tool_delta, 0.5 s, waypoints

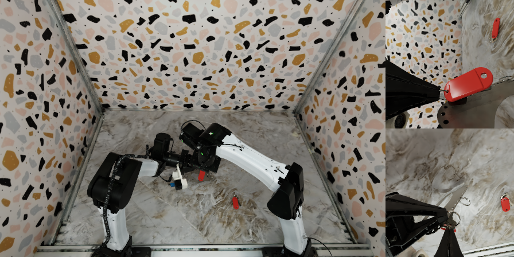R 61 712 395, 0 99 17, 94 6 -34, 2. L 52 736 416, 98 8 -18, -8 100 4, 2. Camera 875, 2 77 64, 100 -2 0

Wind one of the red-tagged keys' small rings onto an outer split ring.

R500500502498500510498 L500501500500500500498
